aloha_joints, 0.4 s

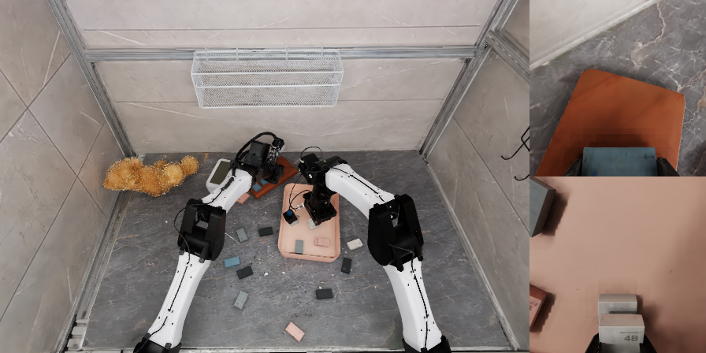R joints 25 136 116 -70 1 -87, 421 -110 35, 0 0 -100, 93 37 0, 23. L joints -21 154 136 -24 10 8, 626 15 48, 61 -44 -67, -58 -82 1, 44. Camera -122 55 885, 65 0 -76, -1 -100 -1
[-0.373, 2.696, 2.368, -0.411, 0.173, 0.147, 0.48, 0.442, 2.372, 2.029, -1.223, 0.011, -1.519, 0.25]

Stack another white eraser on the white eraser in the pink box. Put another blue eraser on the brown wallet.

[-0.373, 2.697, 2.364, -0.397, 0.170, 0.146, 0.33, 0.441, 2.377, 2.029, -1.223, 0.011, -1.522, 0.12]
